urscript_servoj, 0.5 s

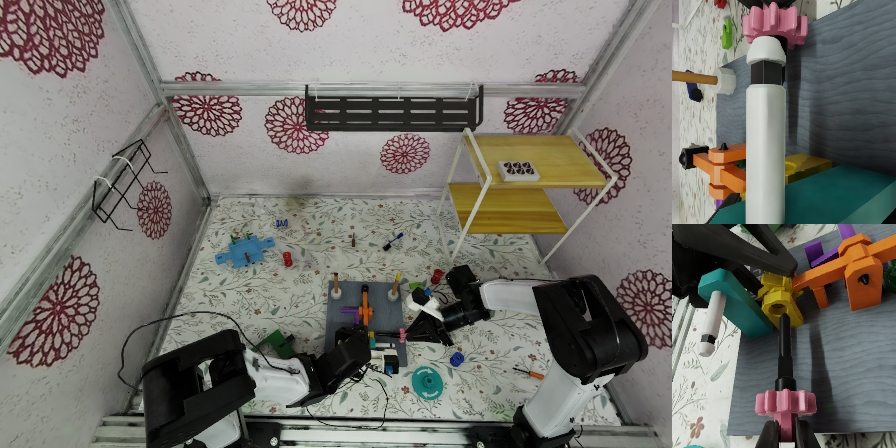R joints 14 105 46 -32 -61 -62, 225 -101 49, -20 84 -50, 91 -2 -41, 12. L joints -64 91 24 26 -24 51, 217 21 51, 68 -45 -58, -65 2 -76, 39. Camera -74 76 833, 65 2 -76, 2 -100 -1
servoj([0.2405, 1.8356, 0.8070, -0.5526, -1.0631, -1.0829]) # right
rq_move(221) # right
servoj([-1.1104, 1.5800, 0.4219, 0.4537, -0.4250, 0.8851]) # left
rq_move(148) # left

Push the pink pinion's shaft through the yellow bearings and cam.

servoj([0.2475, 1.8233, 0.7898, -0.5417, -1.0616, -1.0824]) # right
rq_move(255) # right
rq_move(255) # left
